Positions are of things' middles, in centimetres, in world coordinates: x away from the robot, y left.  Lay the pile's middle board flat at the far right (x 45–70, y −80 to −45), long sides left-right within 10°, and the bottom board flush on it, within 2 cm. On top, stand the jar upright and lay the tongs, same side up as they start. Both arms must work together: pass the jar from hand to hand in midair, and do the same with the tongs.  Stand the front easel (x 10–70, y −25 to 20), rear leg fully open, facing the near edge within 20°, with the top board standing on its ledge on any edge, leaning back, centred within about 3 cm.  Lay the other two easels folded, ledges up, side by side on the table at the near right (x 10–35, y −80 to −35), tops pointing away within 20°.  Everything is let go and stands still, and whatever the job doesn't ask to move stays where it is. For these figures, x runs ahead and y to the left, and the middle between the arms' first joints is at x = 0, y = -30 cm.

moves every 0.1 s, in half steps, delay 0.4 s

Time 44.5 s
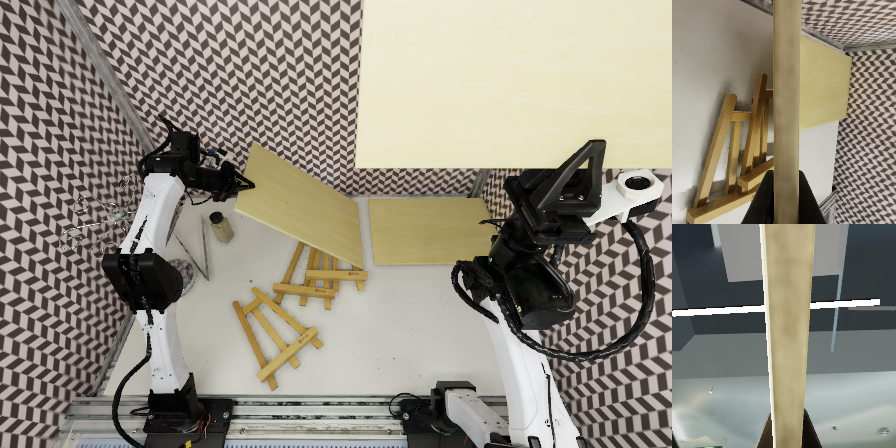C551 R561545312501400505500505600008 L439651406569560541564423504008

L506482500505502497493
L506484500
L506484500
L506486500
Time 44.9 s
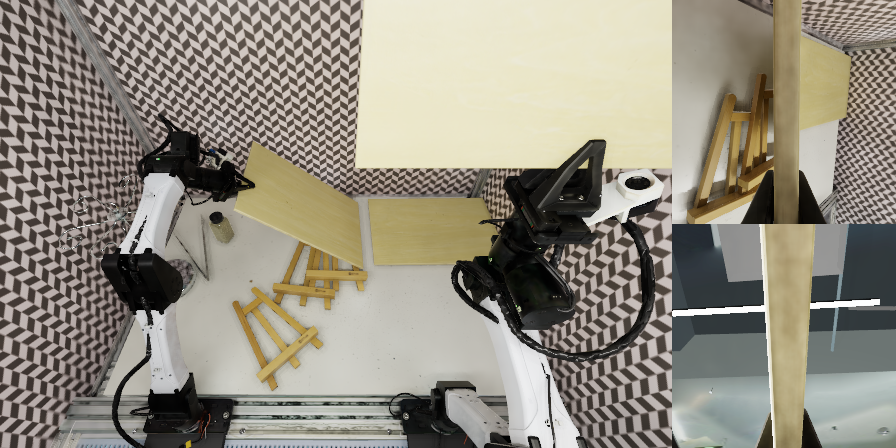C551 R561545312501400505500505600008 L439651406569559541564423503008

L504486499
L504488499
L502490499
L502494499
hold
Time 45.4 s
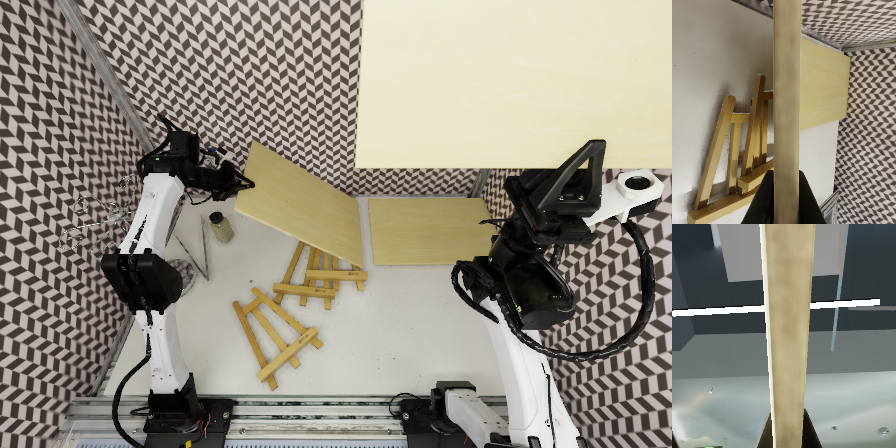C551 R561545312501400505500505600008 L439650406569559542564423502008

hold
hold
hold
L506486510504498493493
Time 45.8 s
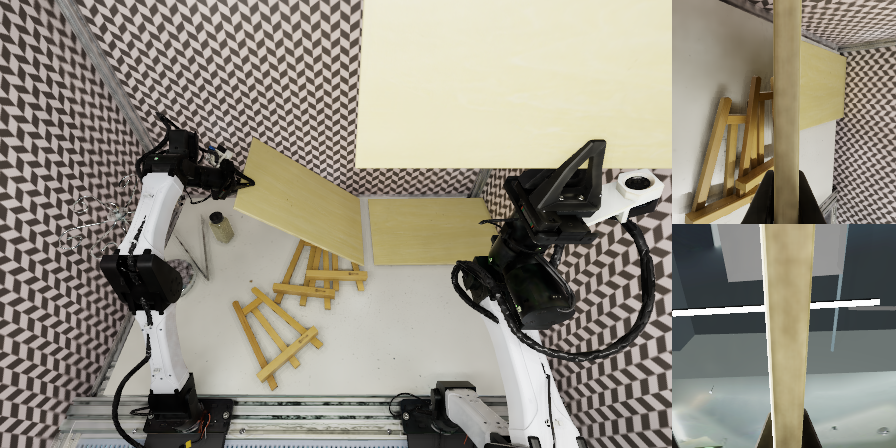C551 R561545312501400505500505600008 L440649406570557542563422501008

L512468519508496484493
L537474524509500480493
L560488524509502480493
L586518518504506483493
L606540515498508483493
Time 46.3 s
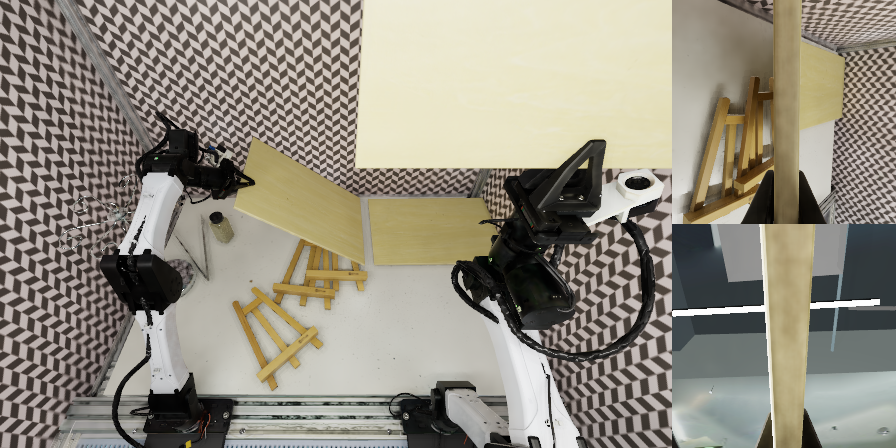C551 R561545312501400505500505600008 L440648407571556543561421501008

L608550513498508483493
L601548516500504484493
L592540519502500484493
L587528522506498485493
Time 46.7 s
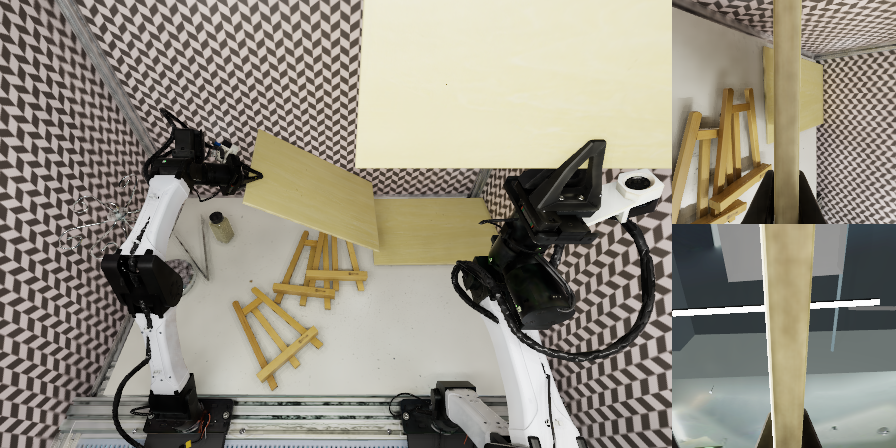C551 R561545312501400505500505600008 L450647409577547543554416497008

L591524525510496484493
L592534526508494484493
L596550529506494485493
L599560534504492485493
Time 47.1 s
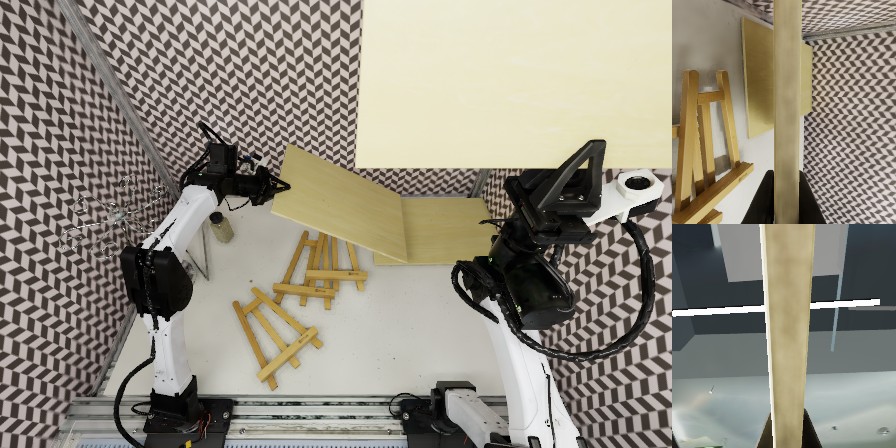C551 R561545312501400505500505600008 L467655408583543537547411498008

L599570542504488485493
L599592548502486486493
L599610548497482489493
L600612546495478488493
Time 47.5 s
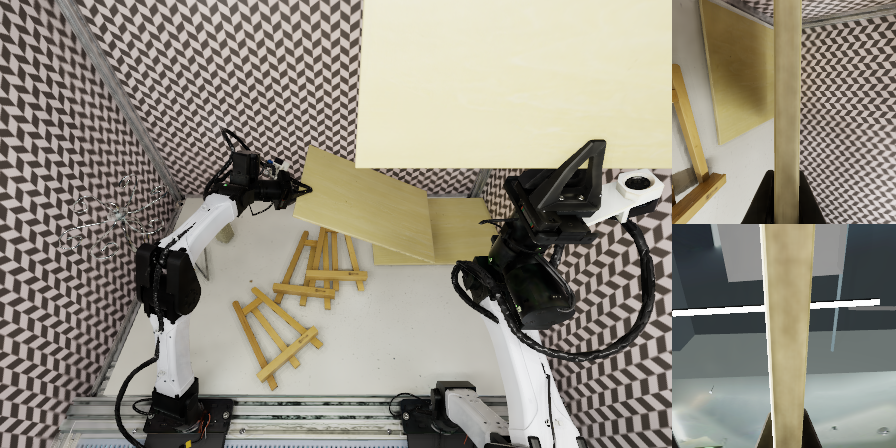C551 R561545312501400505500505600008 L484655406588533534537407494008

L599608542495476486493
L599600540498474485493
L599598540500472485493
L598598544500472485493
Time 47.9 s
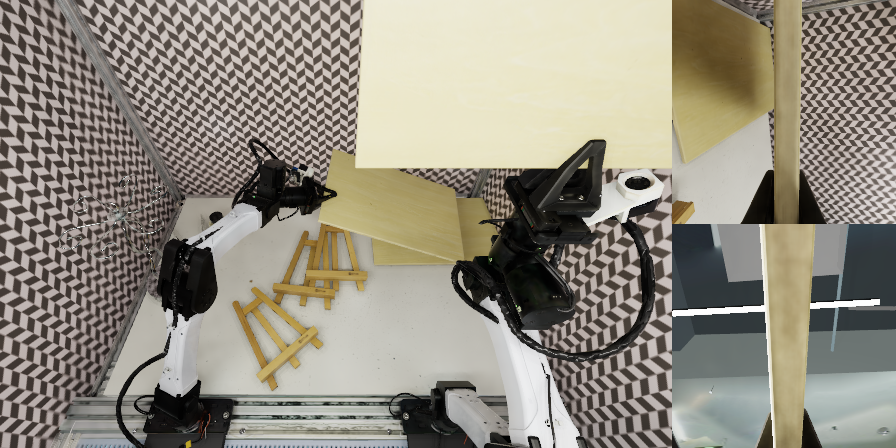C551 R561545312501400505500505600008 L501664406591526531529404495008

L591586548504472485493
L584572552508472485493
L563550553512472485493
L549536552514472487493
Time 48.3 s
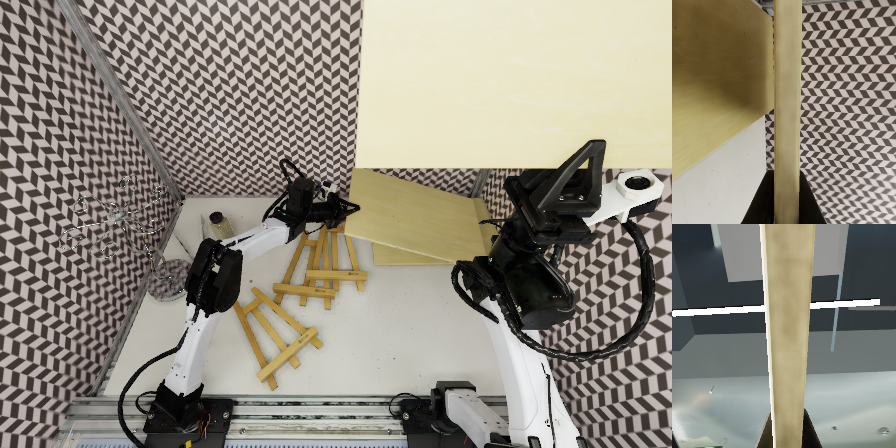C551 R561545312501400505500505600008 L519678405592524530524403502008

L529524549514474487493
L517516548515476489493
L506512543515476491493
L498512539514476493493
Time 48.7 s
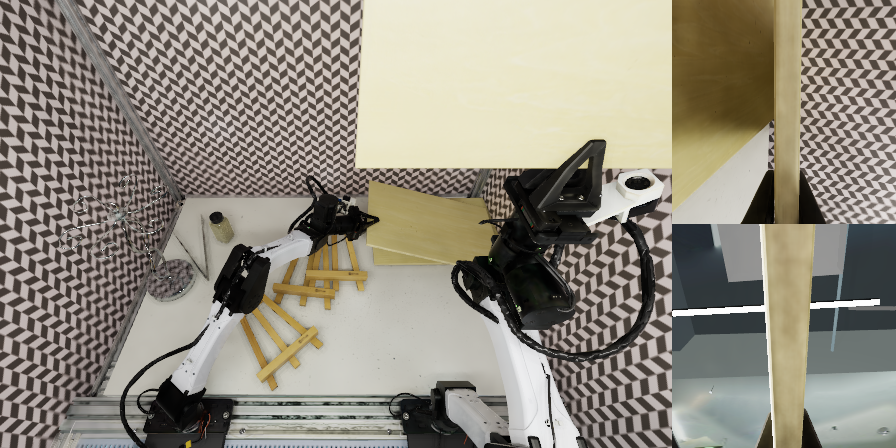C551 R561545312501400505500505600008 L532689406592521531521402505008

L497512536512478495493
L497514534512478495493
L498516532512480495493
L497516534512480495493
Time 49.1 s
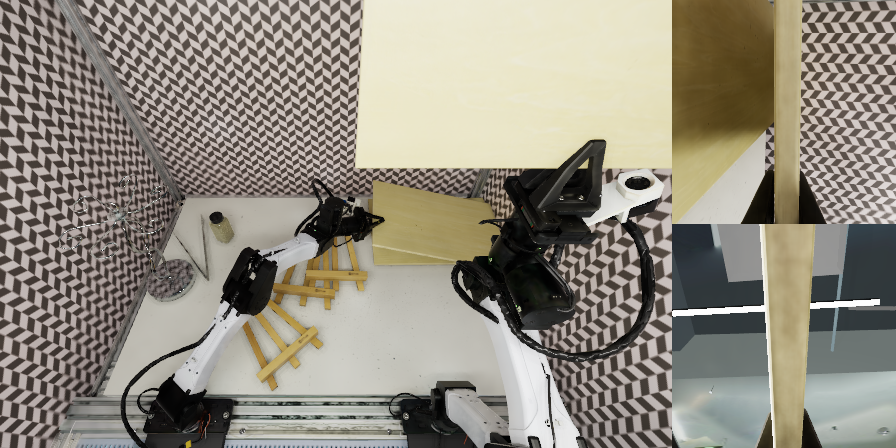C551 R561545312501400505500505600008 L535690407592519533519402504008

L498514532509480496493
L495506528509482496493
L494492523509486496493
L496478517509490496493
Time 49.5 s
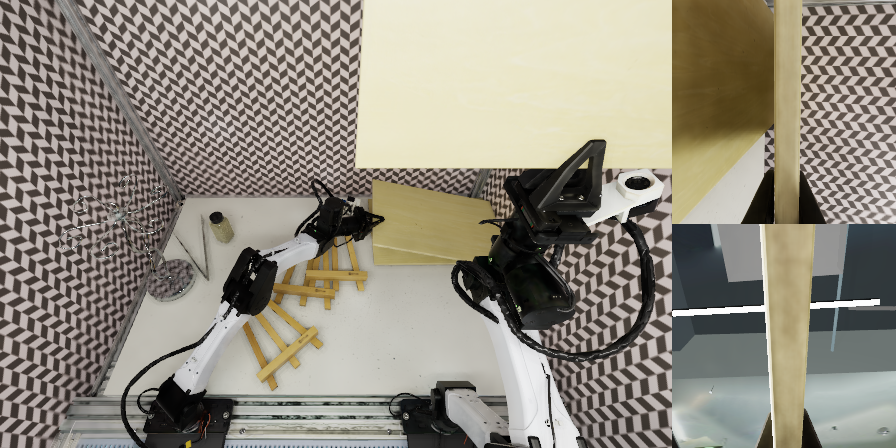C551 R561545312501400505500505600008 L535691408592518535518402503008

L497476512507494496493
L499484506
L500490502
L500496498
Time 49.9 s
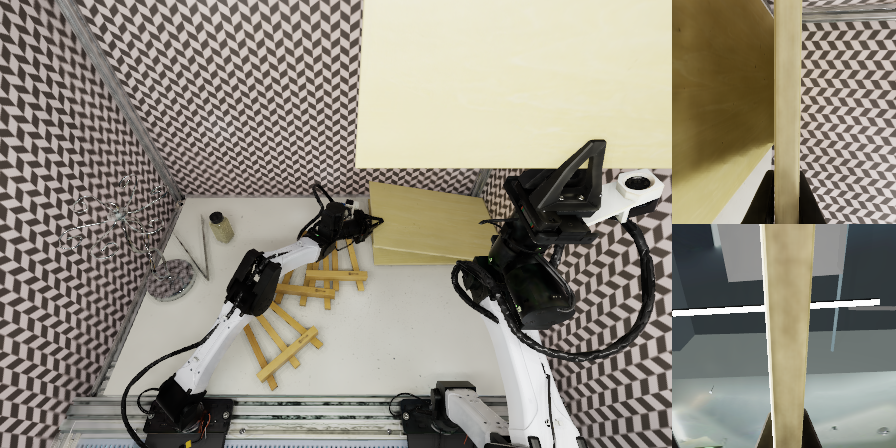C551 R561545312501400505500505600008 L535694411590517541518402502008

hold
hold
hold
L502504499
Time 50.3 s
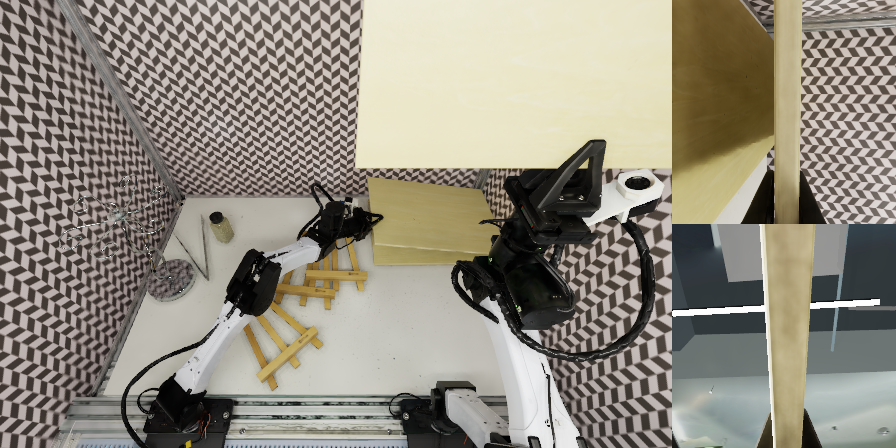C551 R561545312501400505500505600008 L534692412589515543516401500008

L506508500498500501493
L514514502
L522522502498502501493
L523540500
L519560497493502504493
L510572494490500508493
L505574495490500508493
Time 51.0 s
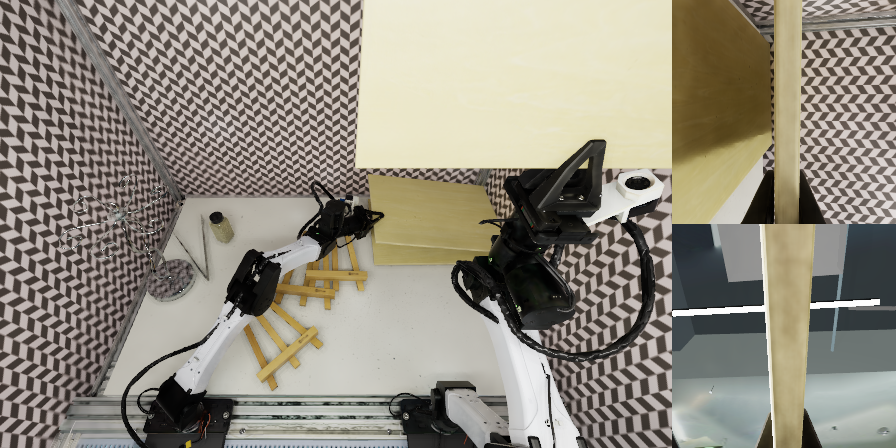C551 R561545312501400505500505600008 L536688413590511543514401497008

L503564495492500508493
L503554495492500508493
L503542495494500507493
L503536495495500505493
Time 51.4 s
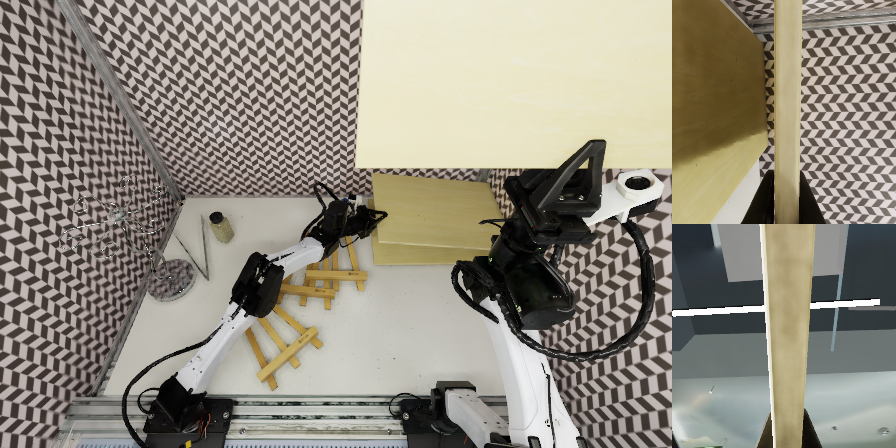C551 R561545312501400505500505600008 L538692413590511543513401497008

L499548498495498511507
L496560499496496517500
L494576500495494526514
L492590500493492533505
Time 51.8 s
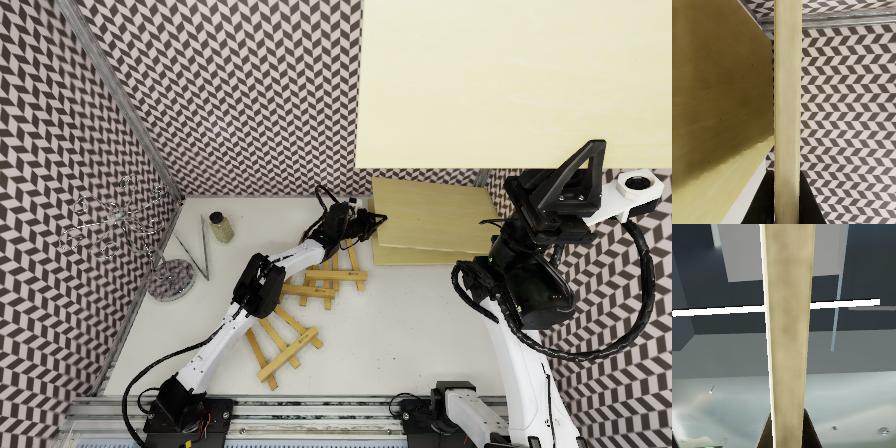C551 R561545312501400505500505600008 L538694412590512542514401498008

L486612497489490543511
L483634494485490552506
L480646491479490559511
L477646486477492564506
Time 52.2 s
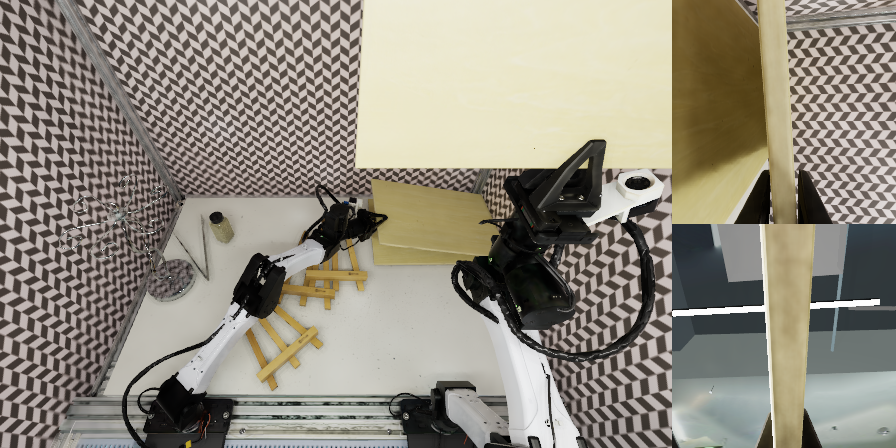C551 R561545312501400505500505600008 L538694413589512544516401495018

L483626485482494561507
L485618486485494560500
L485610486487496552505
L483612487486498546500
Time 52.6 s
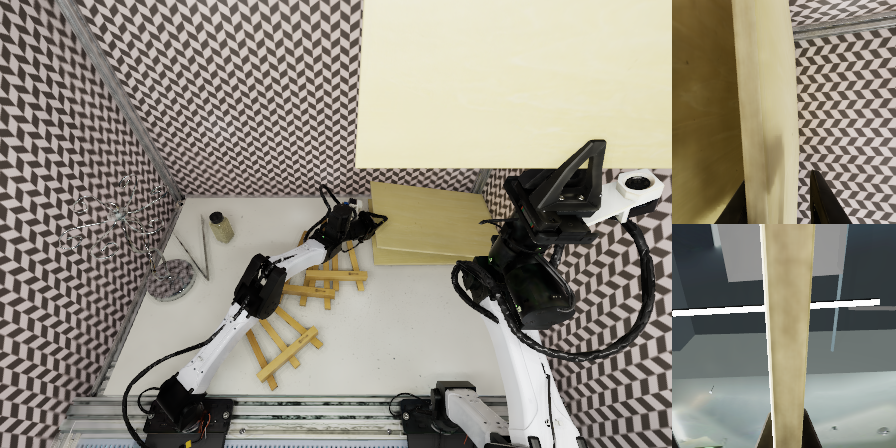C551 R561545312501400505500505600008 L538698414585523548529404494029

L467628483481498541500
L453636482478498538500
L441638481474498537500
L435606481477500531500
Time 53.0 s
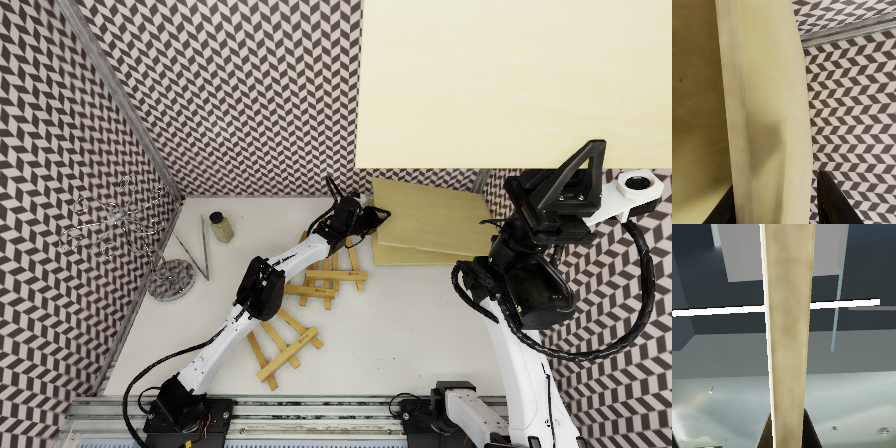C551 R561545312501400505500505600008 L539693415581528551538408489035

L433550489486500523500
L431512497491498518500
L432498499492498516500
L435512496489498518500
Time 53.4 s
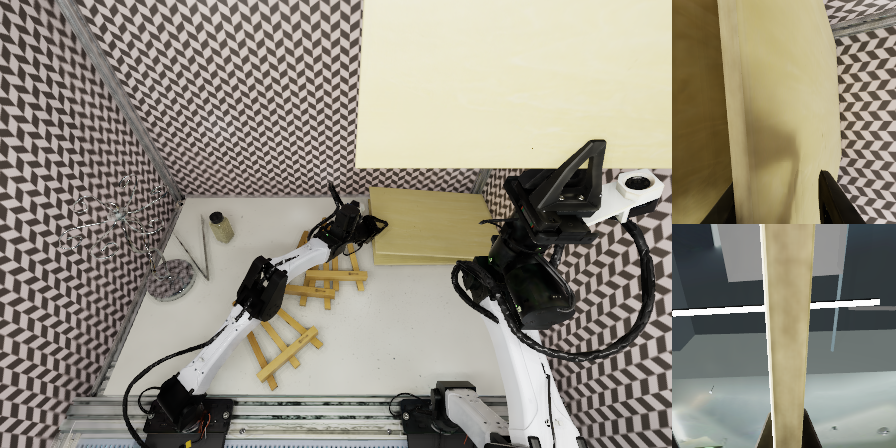C551 R561545312501400505500505600008 L536710411578541548548412496035

L443526488487500517500
L451534481485502519500
L460536479485502519500
L464548478482502520500
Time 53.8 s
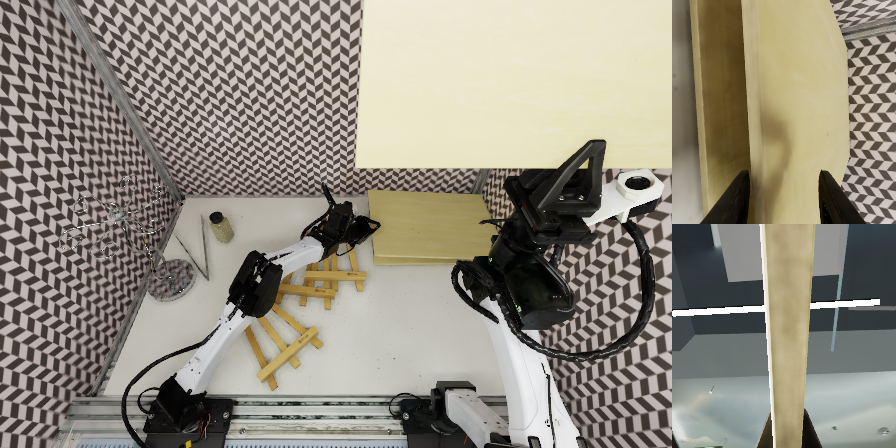C551 R561545312501400505500505600008 L530704414576539551548413495035

L465572476478502523500
L463592474473502526500
L463602474470502527500
L463604474470500527500
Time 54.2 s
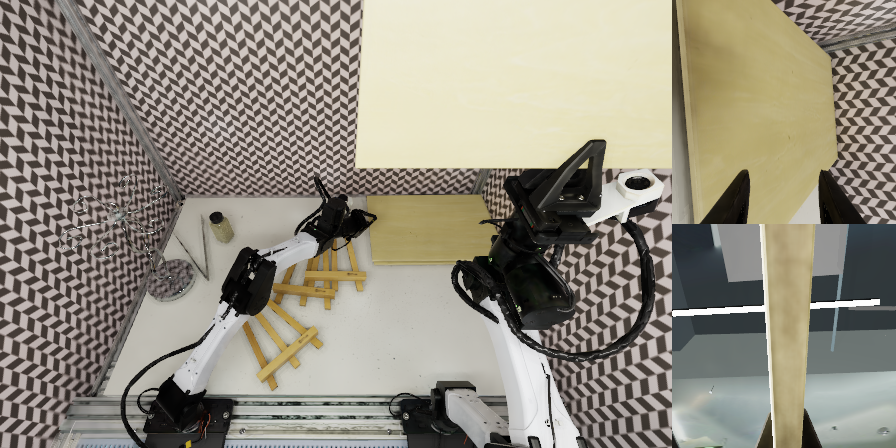C551 R561545312501400505500505600008 L528696415578534553546411491035

L463602474470500527500
L463602474472500528500
L465596476473500526500
L472576478476500521500
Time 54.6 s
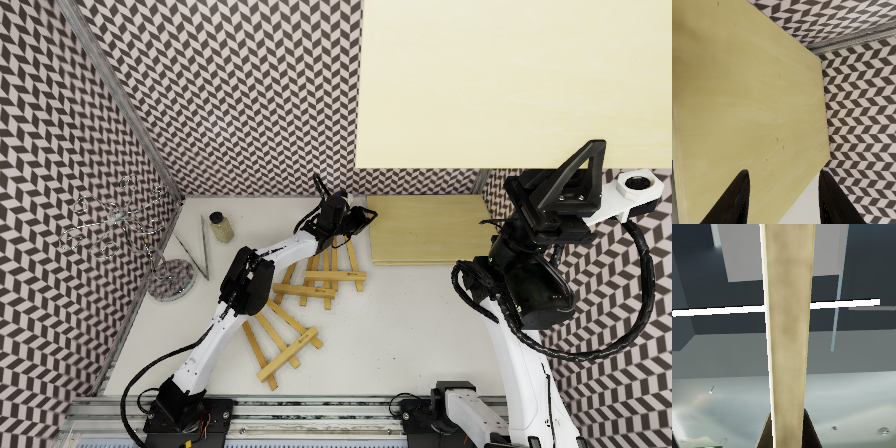C551 R561545312501400505500505600008 L528694415578533553545411490035

L482552483480500515500
L490538483484500513500
L494526484487500509500
L497518487490500506500
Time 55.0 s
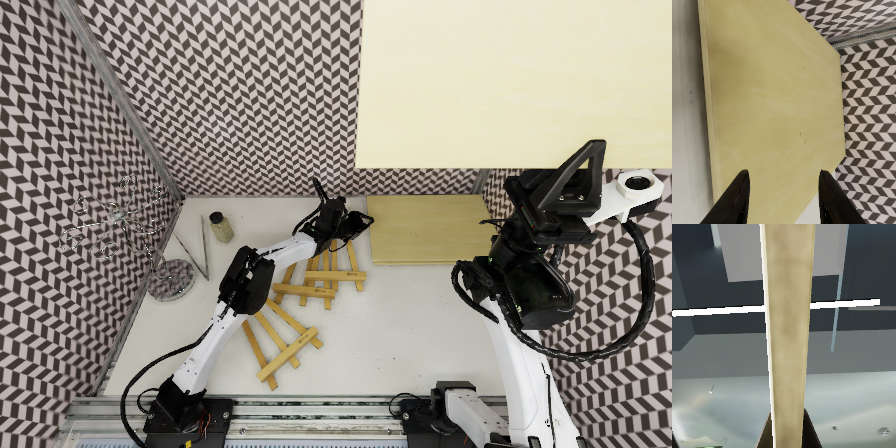C551 R561545312501400505500505600008 L524703414575541551551414495035

L498512491493500504500
L501506496
hold
hold
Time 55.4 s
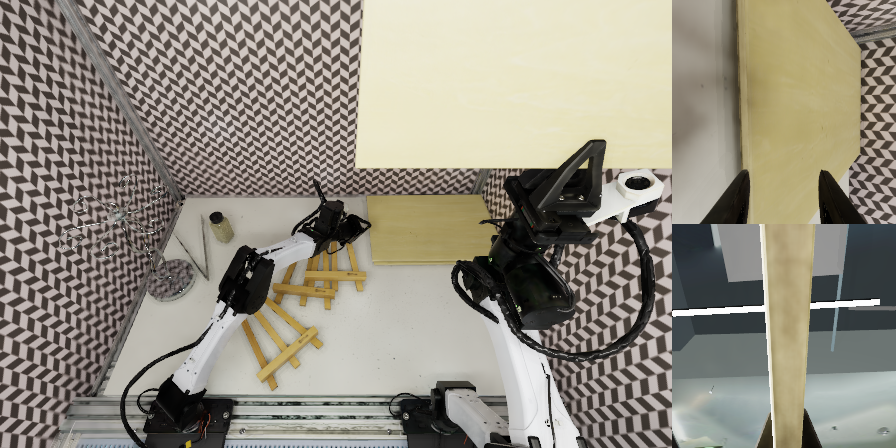C551 R561545312501400505500505600008 L523706412574547549554416499035

L503494503
L501494504
L501494504
L503494505
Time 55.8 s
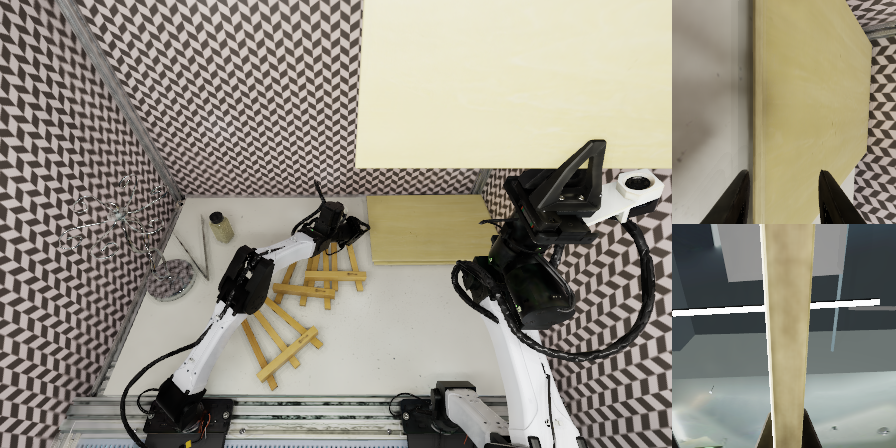C551 R561545312501400505500505600008 L522708411573550547556417501035

L503492503
L503494503
L501496502
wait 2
L502498486514516510500
L503500472524532521500
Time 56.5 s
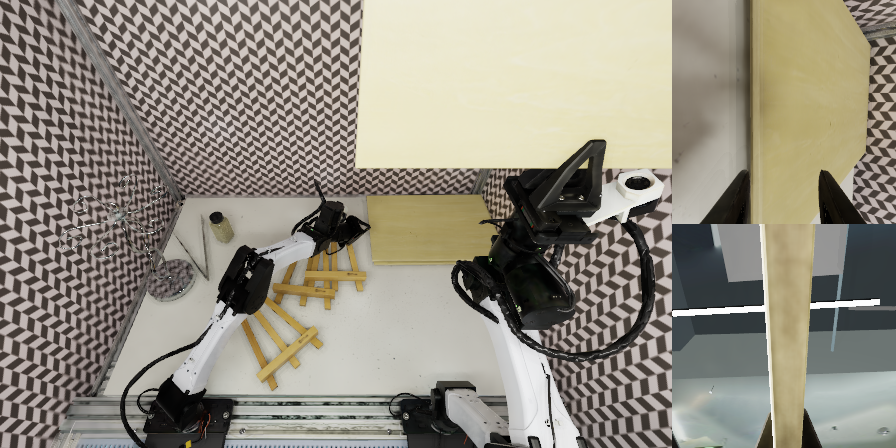C551 R561545312501400505500505600008 L522707411573549548555417501035

L494494451534548536506
L485490430538556545506
L466492417539562556509
L454496412538564559506
L445510407537568563508
L436528403535570567505
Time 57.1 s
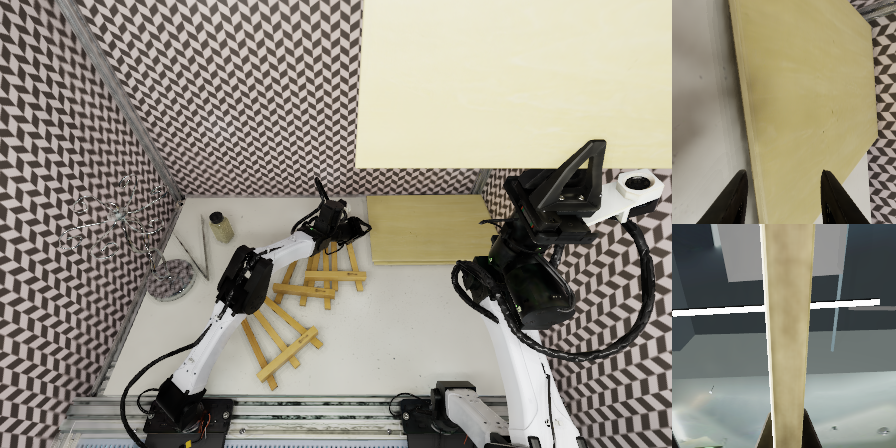C551 R561545312501400505500505600008 L522705408574552543563425481041

L431538400533574566507
L427540397531576566505
L425536396528580561506
L424530396528582559500
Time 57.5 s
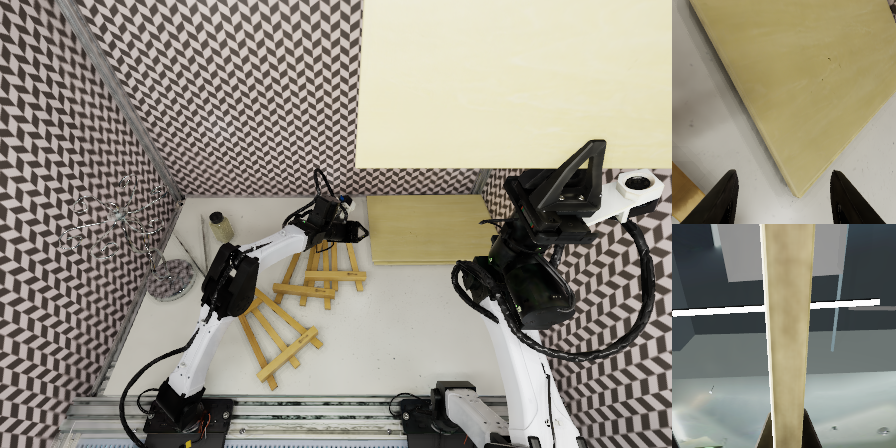C551 R561545312501400505500505600008 L516698398571562534569450448050

L423524400525582554500
L422524402523580554500
L426524411519574546500
L430526418516568543500
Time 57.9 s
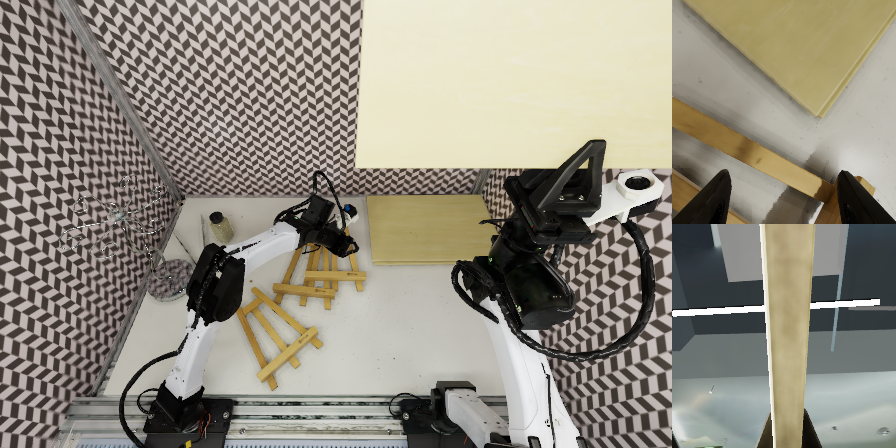C551 R561545312501400505500505600008 L507698386562575523554479419058

L442526427509556535500
L450526438507546531500
L460526446500532523500
L468524455497524518500
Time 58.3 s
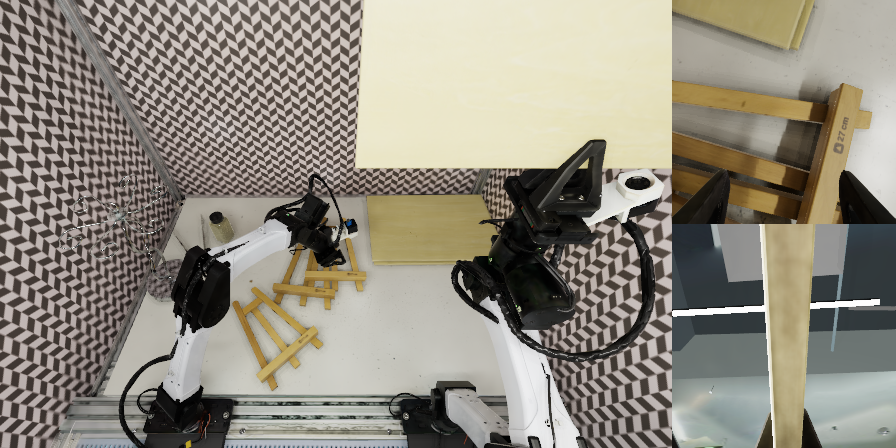C551 R561545312501400505500505600008 L499696376554583515525501403058

L476526463494516515500
L482526466491510512500
L483526469489506512500
L485526469489504510500
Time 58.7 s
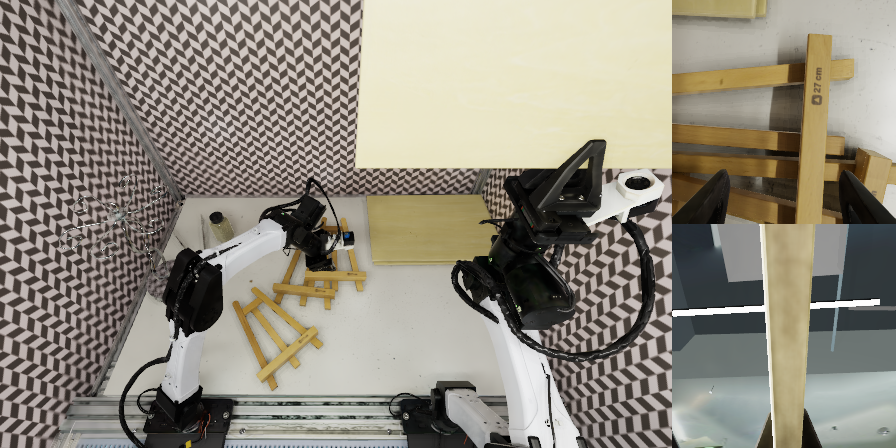C551 R561545312501400505500505600008 L494695372549587512508509401058

L487524472489504510500
L490522475492504508500
L492514482495502505500
L497510489
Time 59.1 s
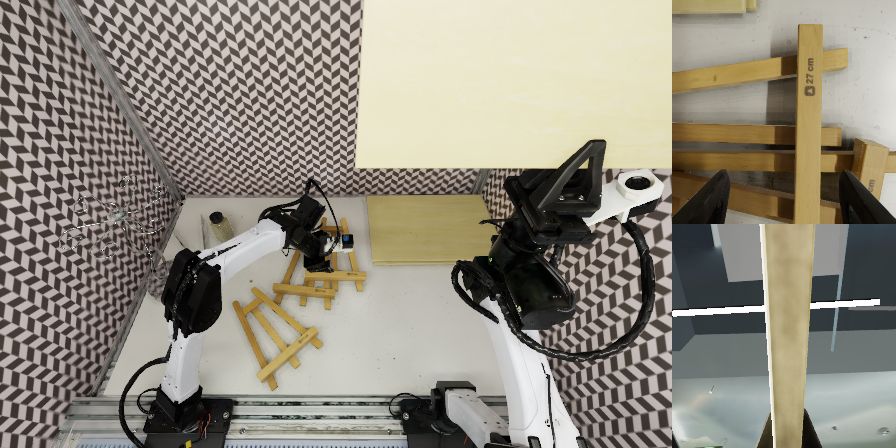C551 R561545312501400505500505600008 L493696371547588511505510401058

L497504495
L501494502
L501494504
L501496502
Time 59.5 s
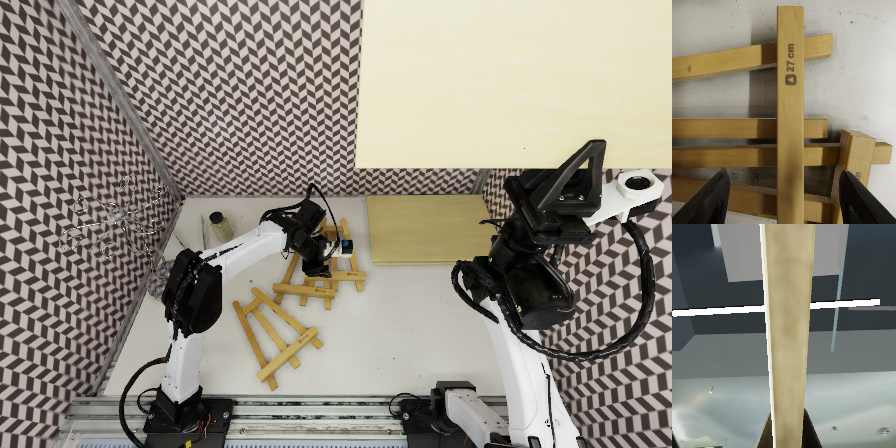C551 R561545312501400505500505600008 L492699367544590506503506400058

L501496502
L501498502
hold
hold
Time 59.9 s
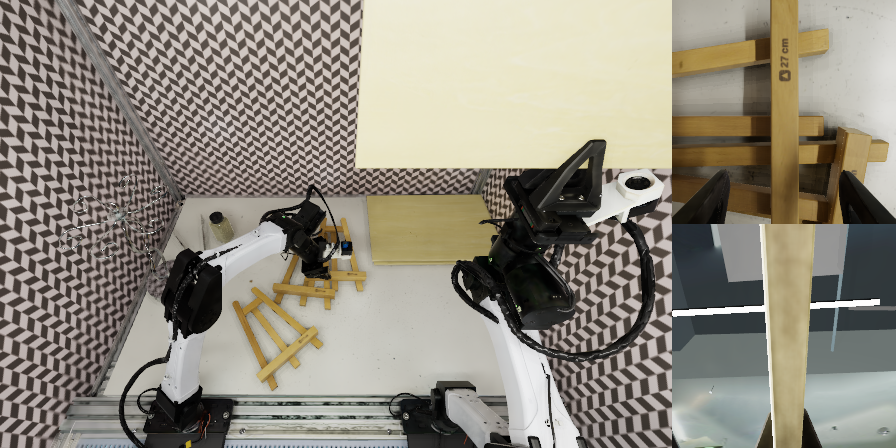C551 R561545312501400505500505600008 L492699367544590506503506400058

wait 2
L513504516506500493500
L525508525511500488500
L524534521509500488500
L520560511505500489500
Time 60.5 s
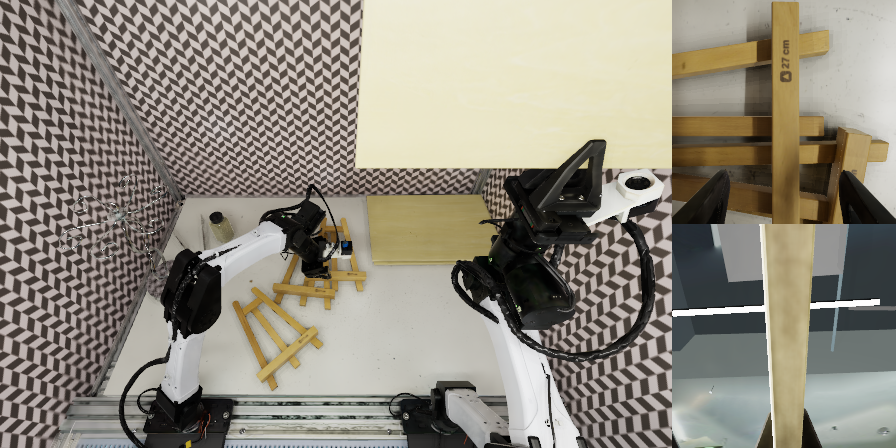C551 R561545312501400505500505600008 L492698367544589507503506400058

L515572500498500493500
L514572495495500495500
L516556496495500495500
L512556493492500498500
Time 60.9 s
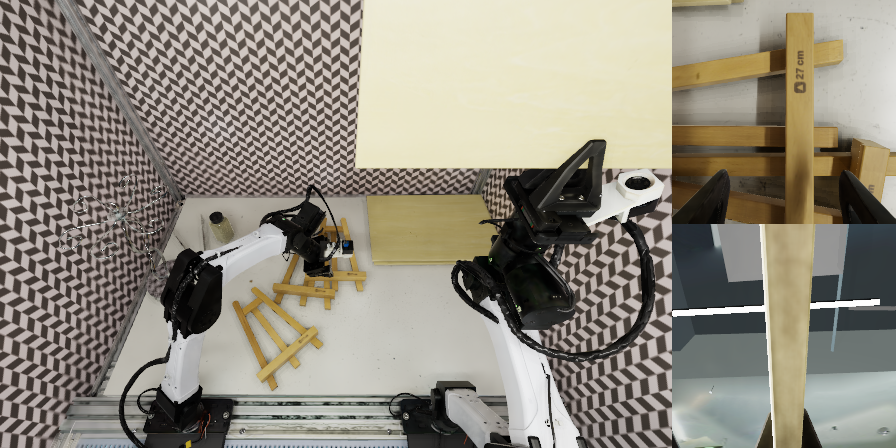C551 R561545312501400505500505600008 L493702369547587511503511401058

L512548493490500499500
L510542492490502499500
L508538492490502499500
L508536492492502500500
